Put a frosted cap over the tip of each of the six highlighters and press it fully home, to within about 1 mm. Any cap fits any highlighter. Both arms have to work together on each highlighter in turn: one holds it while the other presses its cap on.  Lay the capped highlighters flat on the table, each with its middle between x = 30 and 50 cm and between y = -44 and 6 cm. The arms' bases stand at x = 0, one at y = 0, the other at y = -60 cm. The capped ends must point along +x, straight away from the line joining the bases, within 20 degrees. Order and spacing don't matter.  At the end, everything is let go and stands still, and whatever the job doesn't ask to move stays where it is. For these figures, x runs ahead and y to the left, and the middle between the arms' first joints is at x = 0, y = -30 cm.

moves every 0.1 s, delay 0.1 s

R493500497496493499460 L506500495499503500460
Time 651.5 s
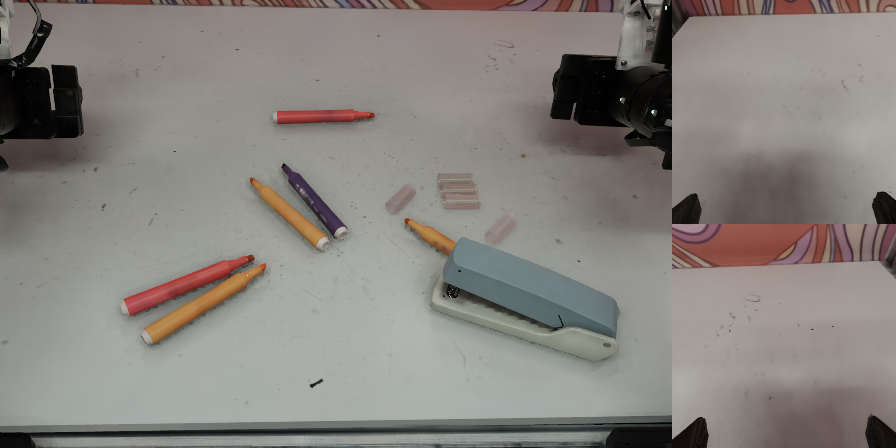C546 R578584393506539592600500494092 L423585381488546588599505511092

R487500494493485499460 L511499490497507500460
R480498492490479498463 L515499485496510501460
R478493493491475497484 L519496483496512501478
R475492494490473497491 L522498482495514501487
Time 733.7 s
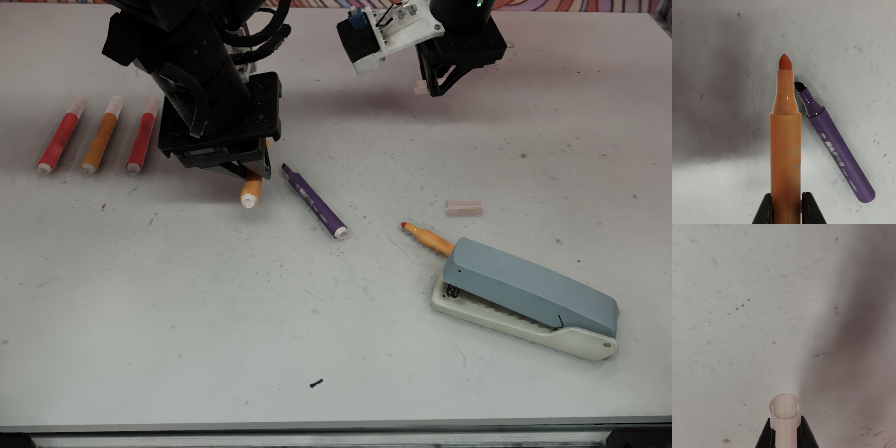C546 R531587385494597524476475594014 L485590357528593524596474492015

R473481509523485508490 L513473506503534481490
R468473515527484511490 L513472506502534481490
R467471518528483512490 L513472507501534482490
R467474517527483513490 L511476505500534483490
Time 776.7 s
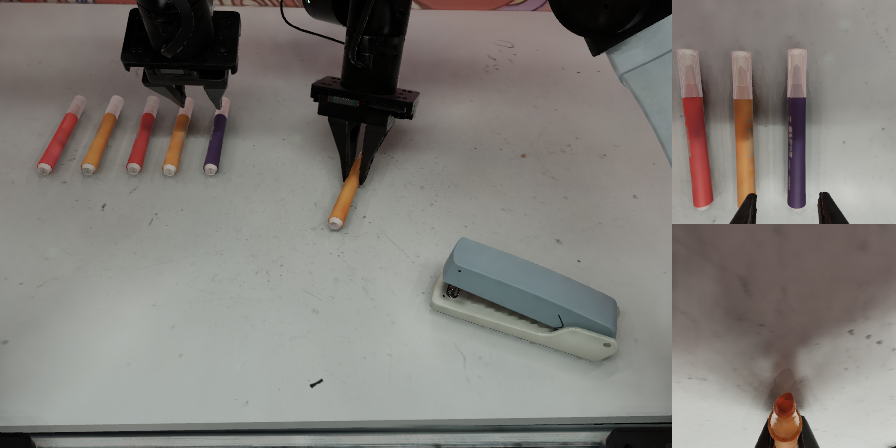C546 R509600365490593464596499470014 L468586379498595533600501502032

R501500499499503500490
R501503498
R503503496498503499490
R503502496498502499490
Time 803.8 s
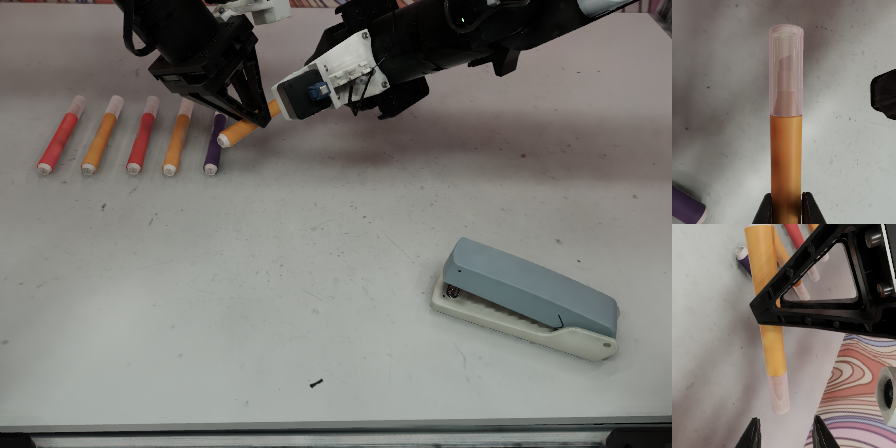C546 R503578375437560549458421544031 L485584369552585503570459441014

R548516515501511494500 L491503501502485510490
R535505514502510495500 L490506504503481512490
R531505511501511495500 L490507506504477514490
R533508511500512494500 L489508508504475515490
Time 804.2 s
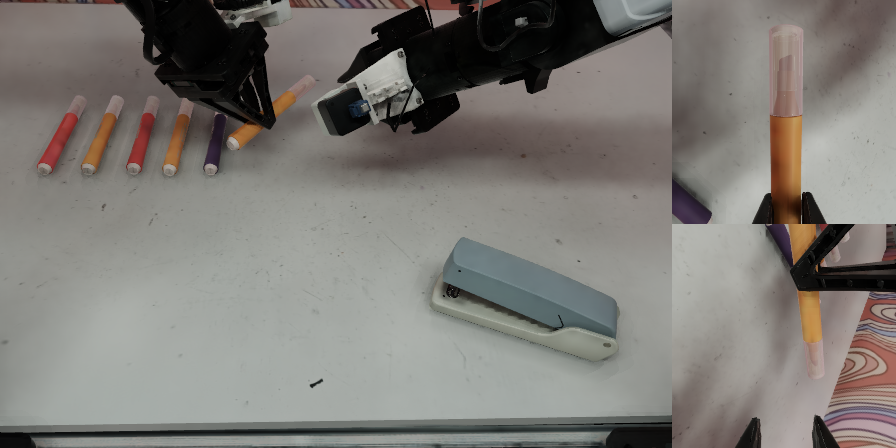C546 R507580376437560550458420543031 L486586371546588511579466449014

R533510511499512493500 L488507511504473515490
R534511511499513493500 L486508513504473516490
R531511510499512494500 L485511512503472517490
R525511507499510494500 L485514513502472518490
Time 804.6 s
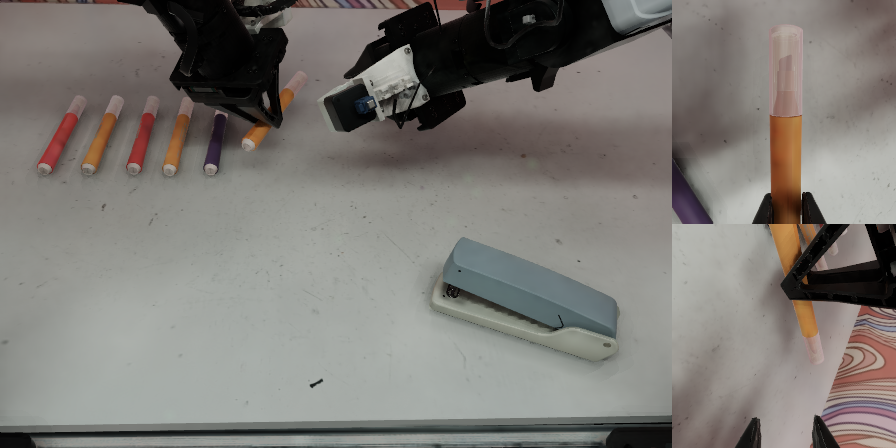C546 R511580378440560553459420544031 L487588375530592527592479468014

R516509504499507495500 L485516514501472518490
R508506502499504496500 L484515515500472519490
R504503501499502498500 L482516510499476517490
R502502500 L480517504498480515490
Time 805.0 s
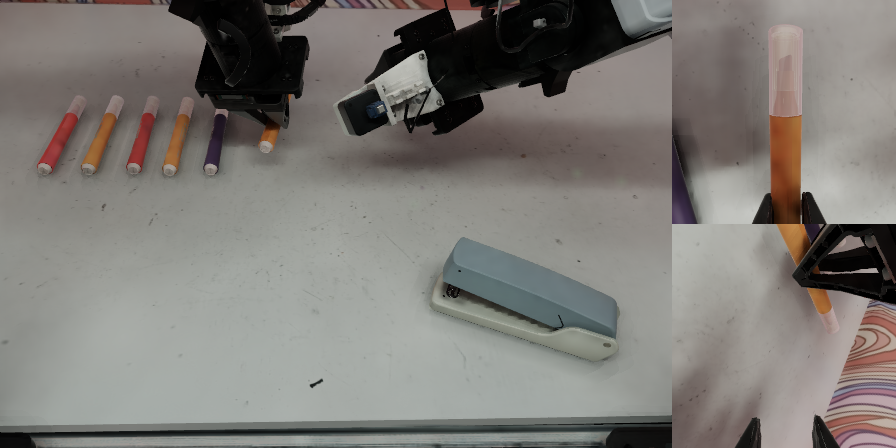C546 R515582379445562555458422547031 L488592381516593534598488486014

L478517497497485513490
L479515493496490511490
L482512493496493510490
L484511493496496509490
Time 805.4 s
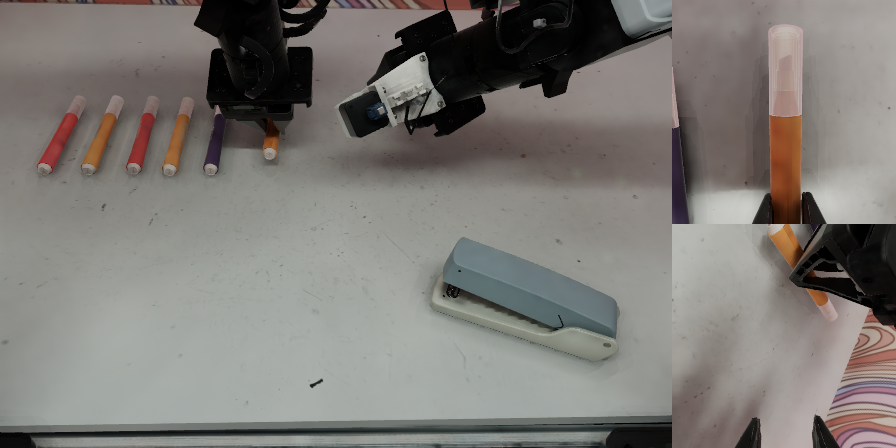C546 R515582379446563555458423547031 L487597383506593535600494499014

L485513493497497508490
L486514493497497508490
L486512493497498507490
L485512491496498508490
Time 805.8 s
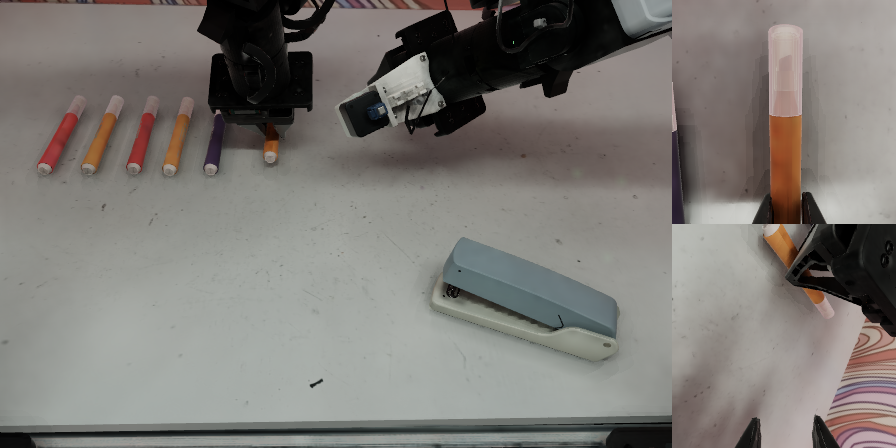C546 R515582379446563555458423547031 L487598383505593536600494500014

L485511490496498508490
L484511489495498508490
L484511489495498508490
L484511489495498508490
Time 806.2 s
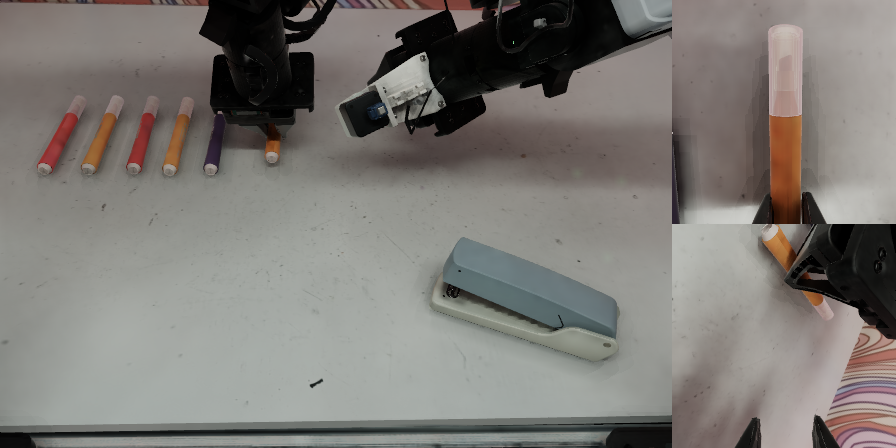C546 R515582379446563555458423547031 L487598384506593536600494500014

L484510489495498508490
L487508489496499507490
L491505492497499505490
L495502495498500503490
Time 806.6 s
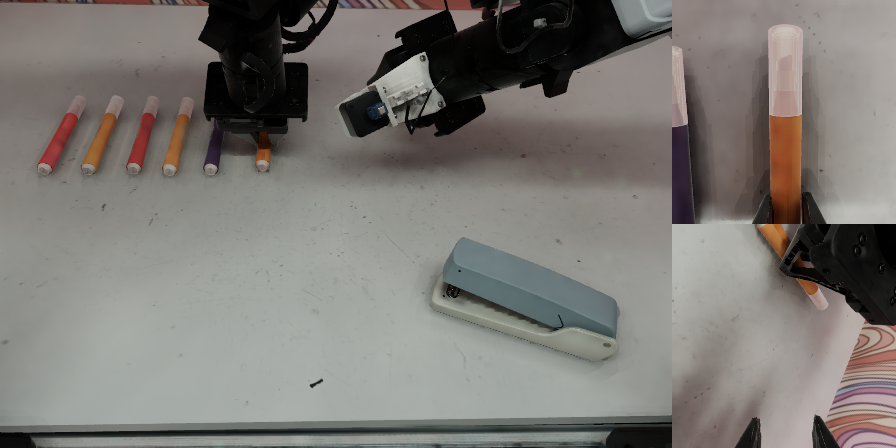C546 R515582379445563555458422547031 L484601382500594534600500502014

L498500497
L498500498
L499500498
L499500498
L499500498
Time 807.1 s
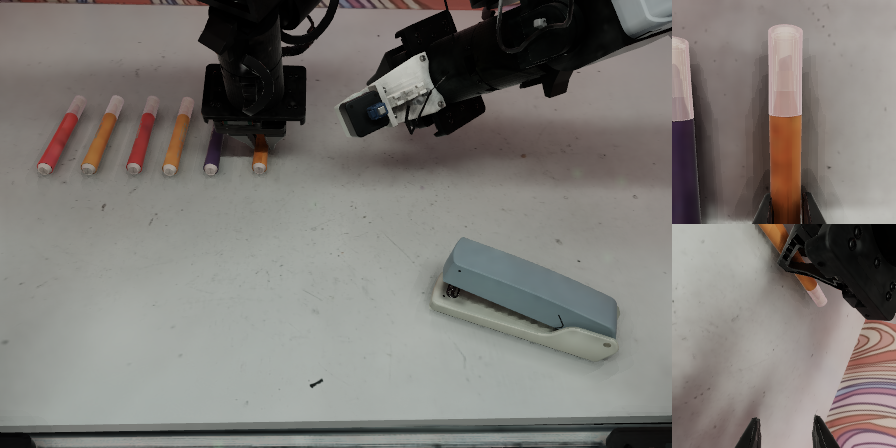C546 R515582379445563555458422547031 L483601381498594533600501502014

hold
hold
L500499499500500500519
L500499500500500499519
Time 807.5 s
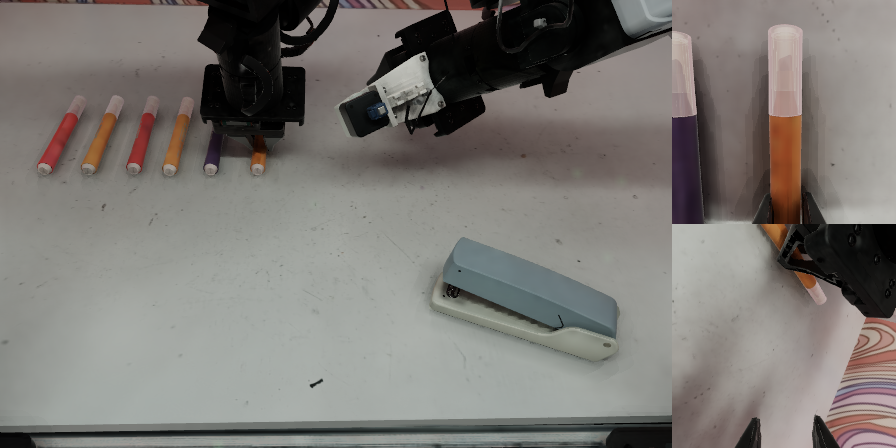C546 R515582379445563555458422547031 L483601381498595532600502502016

L501490500500500499516
L504481502
L504461497
L506442493502500497500
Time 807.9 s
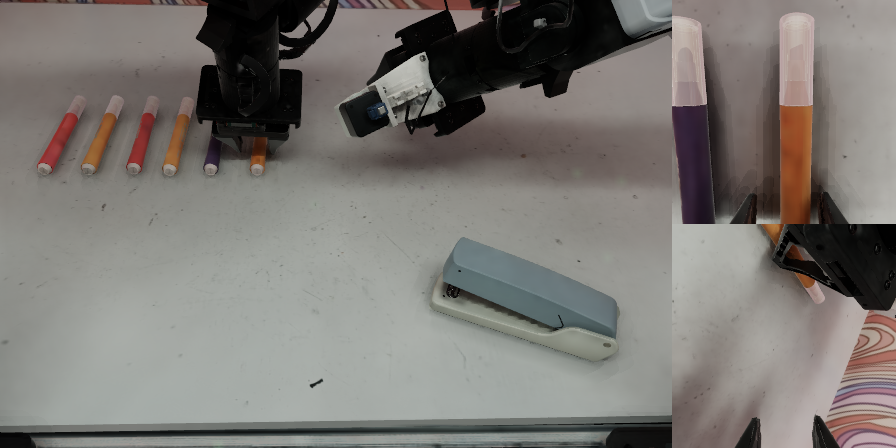C546 R515582379445563555458422547031 L481601379494596529600505502032

L508423487504500495500
L509411482506500494500
L506431487505499495500
L502457493504498496500
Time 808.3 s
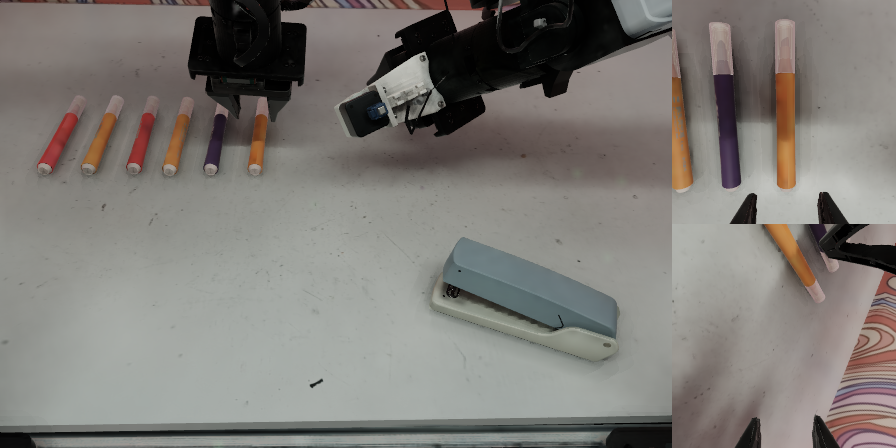C546 R515582379445563555458422547031 L484580374497595531600503500032

L498481498502498498500
L498491501502498498500
L501490504503498497500
L502489505504498497500
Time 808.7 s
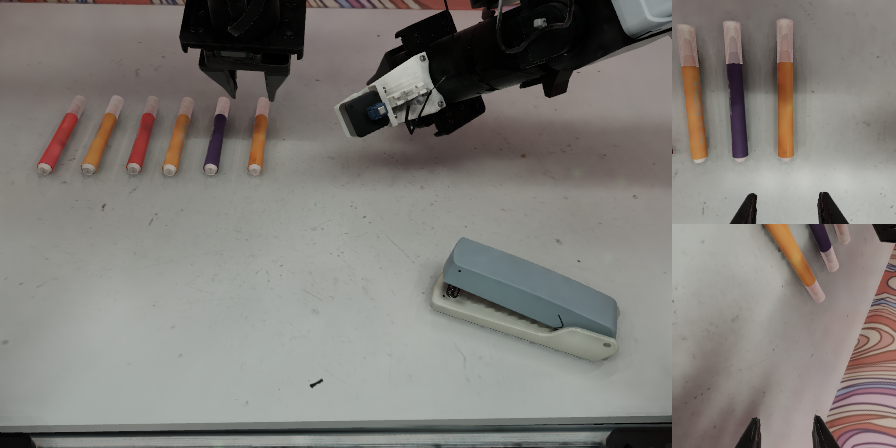C546 R515582379445563555458422547031 L483578372496595529600504500032

L502489505504499497500
L502490505504499497500
L502490505503500497500
L503492504503500498500
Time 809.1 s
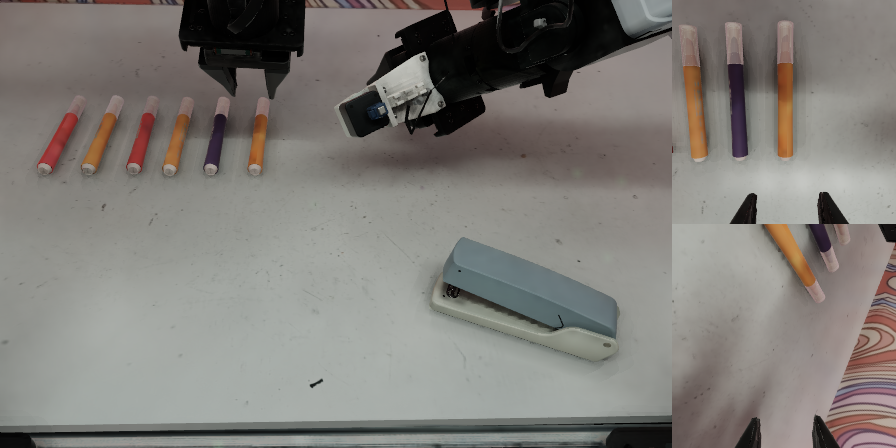C546 R515582379445563555458422547031 L483577372497595530600503501032

L503496503
L503498503
L501499503
L501499502
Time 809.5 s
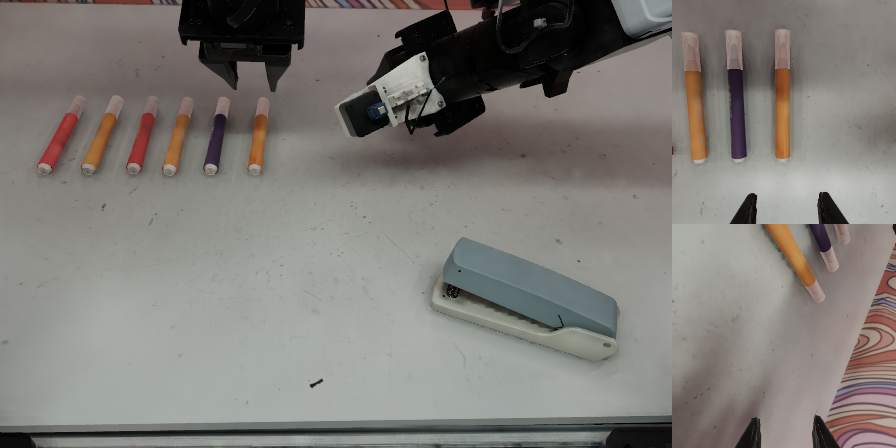C546 R515582379445563555458422547031 L483576373498595532600502502032

hold
hold
hold
hold
hold
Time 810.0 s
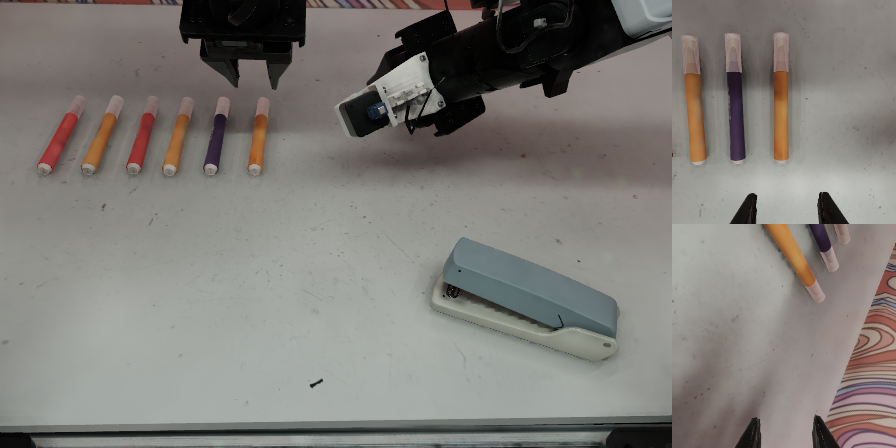C546 R515582379445563555458422547031 L483576373498594533600501502032

hold
hold
hold
hold
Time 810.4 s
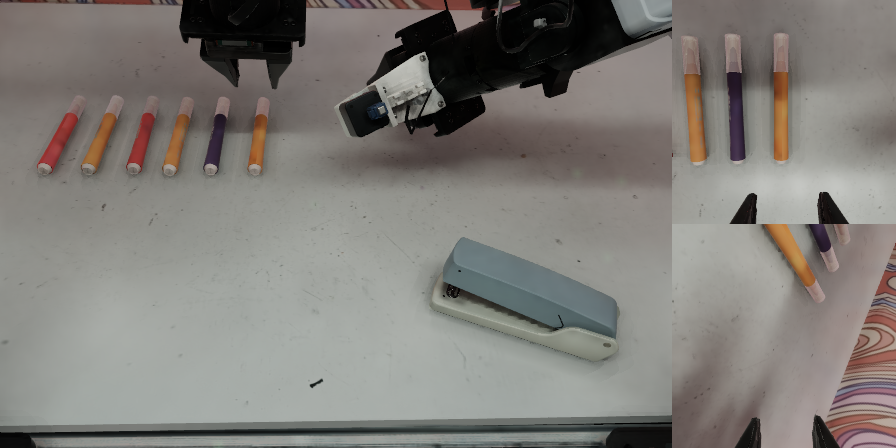C546 R515582379445563555458422547031 L483576373498594533600501502032

hold
hold
hold
hold
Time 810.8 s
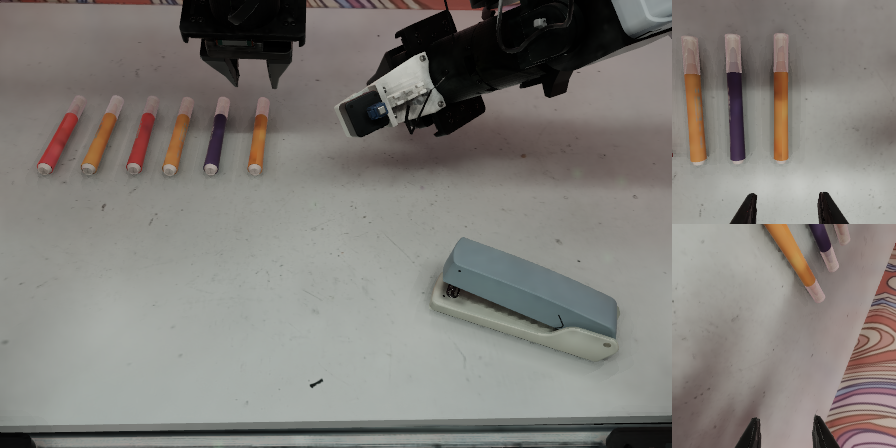C546 R515582379445563555458422547031 L483575373498594533600501502032

hold
hold
hold
hold
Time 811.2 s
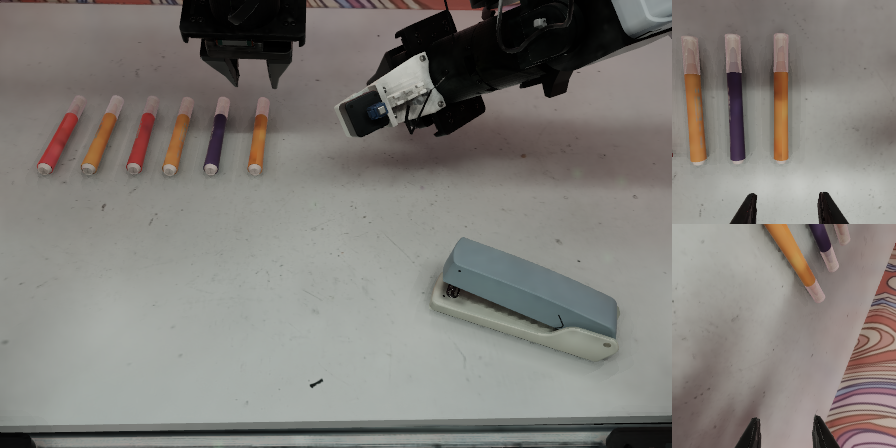C546 R515582379445563555458422547031 L483575373498594533600501502032

done
